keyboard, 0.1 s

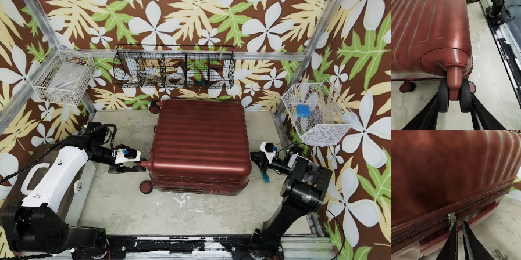R 263 781 468, -84 19 51, 52 0 86, 7. L -226 691 373, 72 69 11, -6 21 -98, 46. Camera 899, 1 79 62, 100 -1 0

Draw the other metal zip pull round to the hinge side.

R> d1 r1 w14 x6 L> x11
